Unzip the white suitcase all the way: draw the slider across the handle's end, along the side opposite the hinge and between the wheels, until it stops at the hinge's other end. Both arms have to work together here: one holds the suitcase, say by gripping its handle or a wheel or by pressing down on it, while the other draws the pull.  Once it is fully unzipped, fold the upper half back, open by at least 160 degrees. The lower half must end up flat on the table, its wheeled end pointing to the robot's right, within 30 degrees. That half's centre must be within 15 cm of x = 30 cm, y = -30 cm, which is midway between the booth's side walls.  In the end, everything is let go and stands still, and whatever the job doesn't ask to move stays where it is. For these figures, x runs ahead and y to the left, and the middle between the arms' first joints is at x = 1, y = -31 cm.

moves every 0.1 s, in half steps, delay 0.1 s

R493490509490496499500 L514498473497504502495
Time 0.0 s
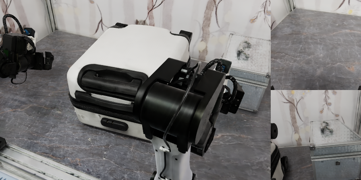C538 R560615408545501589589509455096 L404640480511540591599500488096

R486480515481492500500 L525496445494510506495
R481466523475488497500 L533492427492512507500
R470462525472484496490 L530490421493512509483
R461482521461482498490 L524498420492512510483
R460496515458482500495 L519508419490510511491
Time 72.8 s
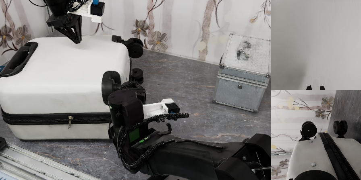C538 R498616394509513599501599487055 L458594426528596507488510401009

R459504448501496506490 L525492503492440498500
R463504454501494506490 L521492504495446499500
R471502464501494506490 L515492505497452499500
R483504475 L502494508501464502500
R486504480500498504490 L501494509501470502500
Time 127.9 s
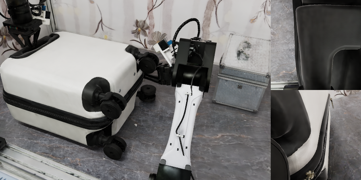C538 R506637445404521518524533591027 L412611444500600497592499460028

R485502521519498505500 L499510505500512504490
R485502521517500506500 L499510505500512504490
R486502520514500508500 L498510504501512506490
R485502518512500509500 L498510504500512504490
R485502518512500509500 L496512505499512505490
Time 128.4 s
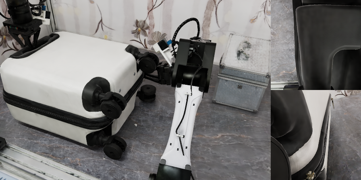C538 R506637445404522517523529593027 L412611444500600497592499461028

R485502518510502508500 L498510504499512505490
R485502518510502508500 L498510504501512506490
R485502518510502508500 L498510504501512506490
R502500503505504504500 L497506502499506503490
R517496490499506498500 L497502499500498500490
R524498486504504491500 L496500498500498500514
R527492484510502482500 L495498496501500502505
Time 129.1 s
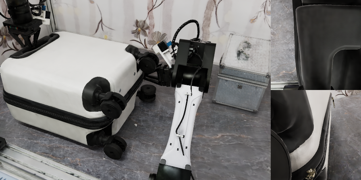C538 R506638444404521517523530593027 L412611444500600498592499460029

R531486486521496469500 L495496496501500502516
R526488482525490460500 L492492491499498503510
R523496477526486454500 L492472491506496499507
R522504471526484450500 L492452491515496493500
R521506462526486450500 L493434488522496489500
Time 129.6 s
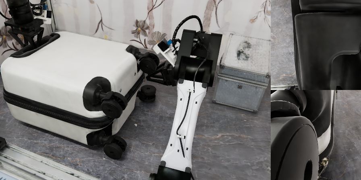C538 R510637440408536517524516596027 L413611445502600499591498459046

R524506458527486449500 L496416486528494485500
R519498446528488453500 L506414475529502483500
R515494440530490456500 L513422467527508484500
R508488432531492463514 L521440453521518488500
R504484430534494468514 L526450442517526490500
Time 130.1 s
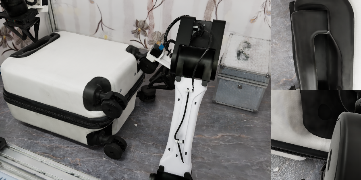C538 R511636428419557517519499598030 L415601442511599512588496454046

R505484450532494476508 L520460451514522492500
R502480452537496480520 L519464446512524493500
R496478451541498483520 L522470443512526493500
R495482452537498487510 L518474448510524494500
R494468455546498487514 L517476439511528491508
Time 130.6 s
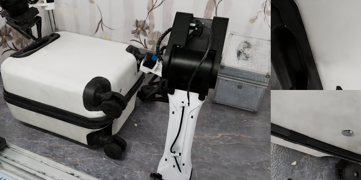C538 R509631413426562526516479596059 L423596432519597516576495436046

R495464456551500488514 L516478434511530491508
R495474464540500492508 L510482447509522492500
R489466467545498494510 L512480442508526490505
R487464466551498495509 L514482438508530490505
R483466452556498497506 L515486421508538490507
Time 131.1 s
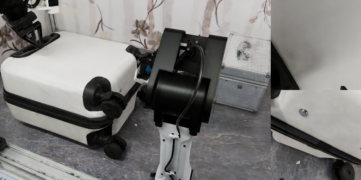C538 R507626402431559542515455588079 L429594420527595515560495420056

R480458451561496496500 L514484415509542488500
R480456458564494494500 L507488414506542487507
R478462460562494495500 L503488416506542487500
R477466462561492493500 L501492416504542488506
R478466464560490492500 L499496417503542489500
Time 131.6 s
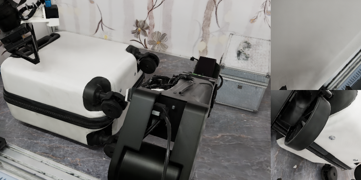C538 R503621389433545560513428568082 L433594402535593507530496405067

R478468467559488490500 L497500418501540490500
R478472467559488490500 L496504419501540490500
R478476467558486488500 L495512421500542493500
R479478468559486486500 L491520424500542493500
R486480480542490489500 L493512453500526493500
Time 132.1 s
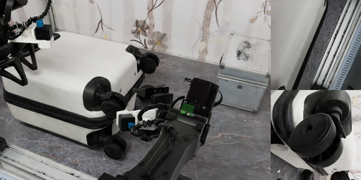C538 R498617380433526569505408539082 L434597384537593495497496400070

R486482480541488487500 L493522457501524497500
R486484480541488487500 L493530457503524501500
R487490482537490487500 L492532460504522502500
R491490489527492491500 L490542464506522506500
R496488498517496494500 L492548472509520507500
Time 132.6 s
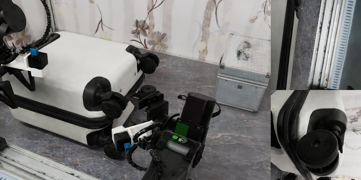C538 R495616376430515570497402518082 L432605373531594488475496403070

R501490502511498496500 L492556475511518510500
R501494502510498497500 L496534486508512505500
R502496503508498498500 L499526494508506502500
R502496503507500496500 L498522497509506499500
R502498503 L493526497511506503500
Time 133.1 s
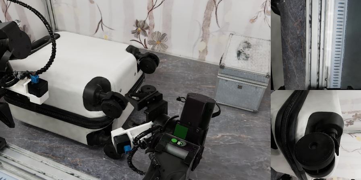C538 R495615375429512570496401513082 L431615367523596487463496407070

L493526500509504504500
L495518503508502502500
L496514505507500500500
L495512503507502500500
L495512503507500500500
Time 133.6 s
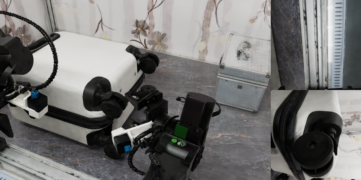C538 R495614376429512570495401511082 L430620365518598489458497410070

L493514504507500500500
L494510506507500500500
L496504509507498500500
L497500511506496499500
L497498511505496497500
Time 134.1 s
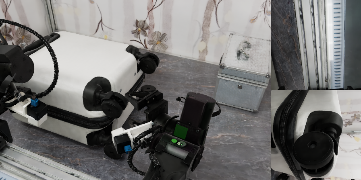C538 R495615376430512570495401511082 L429623364516598490455498411070

L497496511505496497500
L496496512505496497500
L496494509503496498500
L495494508
L494494506
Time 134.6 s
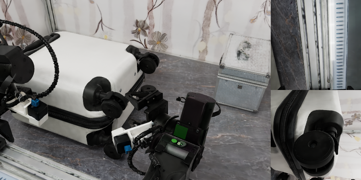C538 R495615376430512570494401511082 L430623365517598491455500411070

L493496504
L495498503
hold
hold
hold
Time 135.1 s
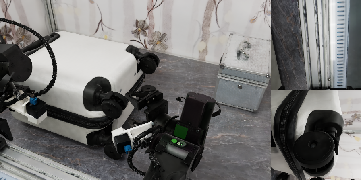C538 R495615376430512570494401511082 L429622365517598492456501410070

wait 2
R482504509497494499500
R469508514496492498500
R461508521495490496500
R479500524
R489494528501506497500
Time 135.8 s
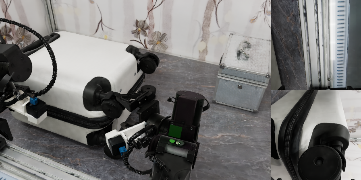C538 R489617376425515564492401514082 L429622365517598492456501410070

R491492524503508498500
R486492520504506500500
R494492517503506501500
R495490519504506502500
R494490517504506502500
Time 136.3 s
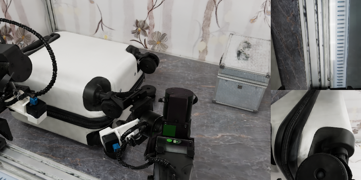C538 R487618379426517565490401514082 L429622365517598492456501410070

R486490515
R488490514
R495488515504504502495
R501488513502504503495
R502486511
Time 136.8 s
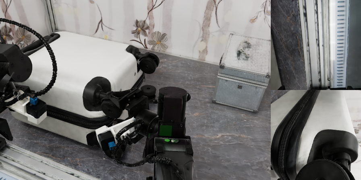C538 R484618380426517565490402514080 L429622365517598492456501410070

R501486506
R500484504504502502500
R500484504
R500486504505502501481
R499486503505500501481
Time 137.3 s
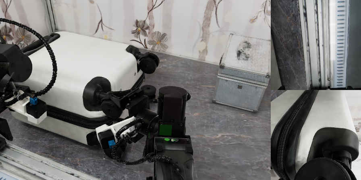C538 R485618381426517566491402515074 L429622365517598492456501410070

R498490501503500501490
R497496499
hold
hold
R500496500502500499484
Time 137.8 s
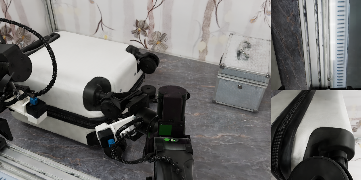C538 R484617381426515566491401514060 L429622365517598492456501410070

R500496500502500499484
R500500500500500500489
R500500500500500500489
R500500500500500500489
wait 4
R502488503498500504490
R503478505495498510490
R507456512491498517490
R510436517491496524490
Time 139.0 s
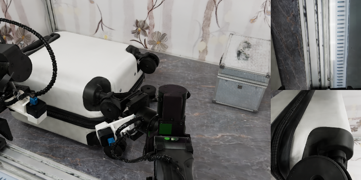C538 R484617381426516565493402516055 L429622365517598492456501410070

R513414525495498526490
R516392530500500528490
R519366540506500529490
R525352550507500531490
R520372542513498522490
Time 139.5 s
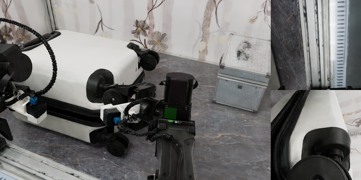C538 R486611384423516562511408537055 L429622365517598492456501410070

R520376542512498521490
R522380540507496524490
R517392532510494517490
R518388538509492518490
R519392540503490521490
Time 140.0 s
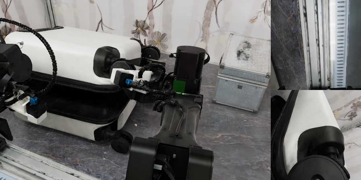C538 R491597393422510562526415547055 L429622365517598492456501410070

R514404531508490516490
R515400533506488517490 L509504518500496500500
R516402535501486521490 L515506537500494500500
R512412528505486516490 L516506535
R513412534502486515490 L515508537500496500500
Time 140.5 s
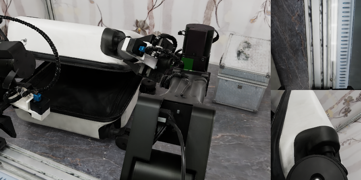C538 R495587403421505561538426556055 L430622369518598493459501409070

R516412535499484517490 L515510537501498502500
R512422528501486513490 L512510532
R519424535498488515490 L513512537499498503500
R521430539494490517490 L515510537498498501500
R521434534498492513490 L513508534
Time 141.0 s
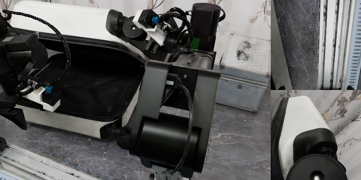C538 R498578411418501557544438565055 L434623376518598495464502407070

R523440535498494513490 L512508528497500499500
R523448531496496512490 L512508523
R525448534497496511490 L513508525496500500500
R524452532498498508490 L511508522
R521460520 L506506510
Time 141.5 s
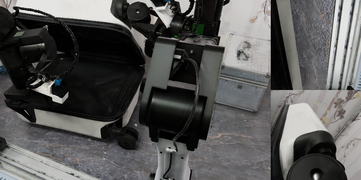C538 R501572419415498553546449573055 L436625383518598496467502405070

R518468510507502500490 L506502510497502499500
R515472502511504498490 L507502512
R515474502512504497490 L509502515497498499500
R515474502514504496490 L509504515
R515474502516504495490 L509504515
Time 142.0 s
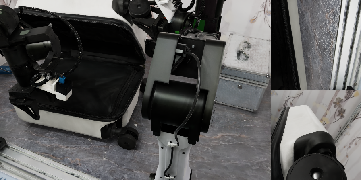C538 R501571421415498552547454576055 L437625386518598496468502405070

R514474501516504495490 L509502515497500499500
R513474502516504495490 L509502511
R510476501516504495490 L505500504
R506476499515504493490
R502478499513502495490
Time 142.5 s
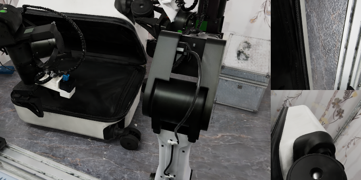C538 R503570421415497552548454575055 L439625389518598496469502405070

R498480497511502496490
R495482496511500496490
R492484495511500496490
R492486495510500497490
R492486495510498497490
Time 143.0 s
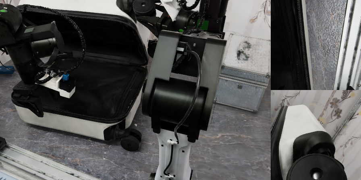C538 R504570422416497554549453573055 L439625389518598495469501405070

R491488493507498496490
R491488493507498496490
R491490493505498497490
R493494492
R496494493
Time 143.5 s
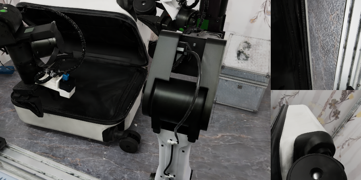C538 R505569422416496555549449571055 L439625389518598495469501405070

R496496493
R496496493
R496496493
R496496493
R497498495
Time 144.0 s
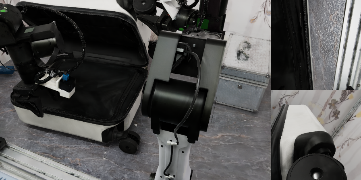C538 R505568422417496555549449571055 L439625389518598495469501405070

R498498497
R499500498
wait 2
L512516504500492500500
L523532507500488500500
L521532508500488500500
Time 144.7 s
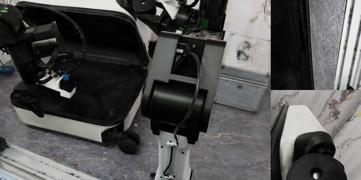C538 R504568422417496555549449571055 L440626389519598495469501405070

L517536506500488500492
L512536504501488502492
L507532503501490502500
L504532502502492503494
L501530502502494503494
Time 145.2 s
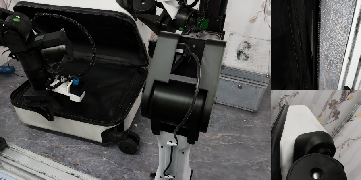C538 R504568422416496555549449571055 L444631390520598495474500404061

L500530500
L499532498502498503493
L498530497502498503493
L498530497
L498528497
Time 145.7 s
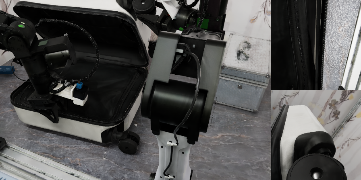C538 R504568422416496555549449571055 L445634390520598495475500403050

L495524499
L492522498
L489522497
L489522497503498505500
L489522497501498506500
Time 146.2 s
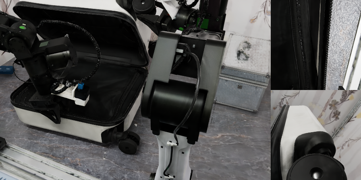C538 R504568421416496554548448571055 L447635390521598495475500403050

L487522498501498506472
L487520498501498506472
R501504502 L483520494500500507485
R501504502 L489510493
R501504502 L498496497
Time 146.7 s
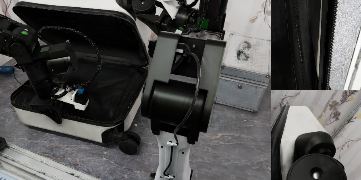C538 R504568421416496554548448570055 L445638390518598496476501403022

L500494500
L500494500499500498478
L500494500500500500478
R499506503 L500494496497498499490
R500506504 L500494504500494500491
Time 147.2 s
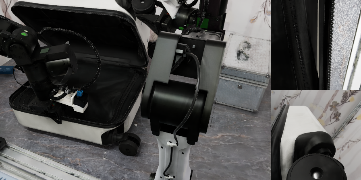C538 R504567421416496554547447571055 L445638389518598496473501404009

R500506504 L500494504500494500491
R500506504 L500494504500494500491
R500506504 L503494505499494498491
R500506504 L503494505501494497491
R500506504 L502494503501494497491
R502506503 L502494503499494498491
R502506503 L502494503499494498491
R502506503 L502494503499494498491
R502506503 L502494503
R502506503 L502494503
R501506502 L504494502
R501504502 L504494502
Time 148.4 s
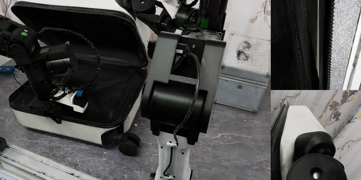C538 R504567421416496554548448571055 L445638389518598495473501404009

R501504502 L505496504
L505496504
L504498502
L504498502
R504496511497498502490 L501498502
R508490521492498507490
R513482541486498511490 L500498500502498499491
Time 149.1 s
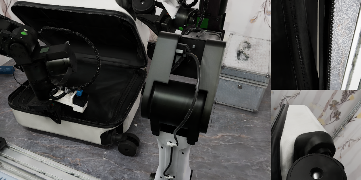C538 R504567421416496554548449572055 L445638388518598495473500404009

R519476554483496515490 L499500498
R521470567478496518490 L496502498502504499491
R525470573474496523490 L492502495503506501491
R528474579470496525490 L488504496503508501491
R531476582467496527490 L485504495503510501491
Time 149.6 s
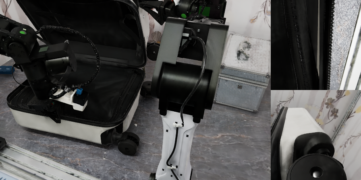C538 R507564433415495553551464578055 L445637388518598495476499403009

R522484557475496520490 L486506497504510502491
R526490559473498521490 L484508496504512502491
R531494563469498523490 L482508497504514502491
R539498581465498528490 L477508497504516502491
R545504587464500529490 L476510498505518501491
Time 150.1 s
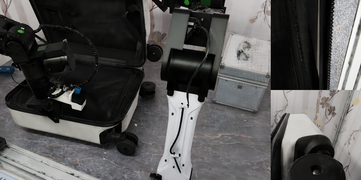C538 R510562447414493551551484584055 L444637388518598494476498403009

R549514585460502531490 L474510499505518501491
R553522585458504532490 L474510499505520501491
R556532585456506536490 L476510498505520501491
R561540587455510538490 L477510500505520501491
R564550587454514539490 L479510501505520501491
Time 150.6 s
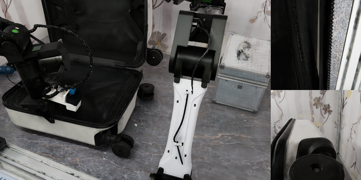C538 R515563463414491550549508587055 L440637387518598493472498404009

R570560589453516542490 L481510500505520501491
R560552569462516534490 L485512502505518501491
R563562570462518537490 L487512501505518501491
R564570571460518538490 L487512501505518501491
R559566563466514532490 L489512502505516501491
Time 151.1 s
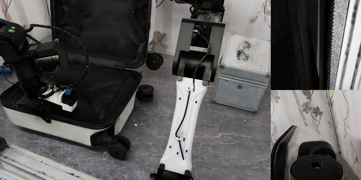C538 R520568474418486555549531581055 L438636387518598492470498405009

R563580570463518536490 L489512502505516501491
R564588571463518539490 L489512502505516501491
R557580559467516534490 L492512502505516501491
R556588562466518537490 L495512503507514500491
R553594561465518539490 L496514505507514500491
